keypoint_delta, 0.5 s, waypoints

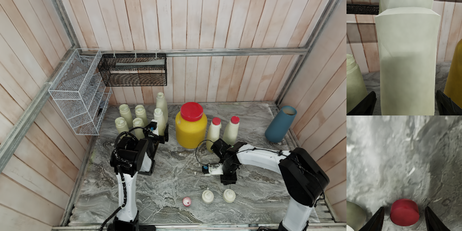R 221 897 382, -1 100 1, 6 -1 100, 58. L -97 794 628, 24 -5 97, 97 1 -24, 84. Camera 911, -2 75 66, 100 3 0

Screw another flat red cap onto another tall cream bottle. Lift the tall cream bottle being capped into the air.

R500501500499499504498499495 L502511501494520501502521498
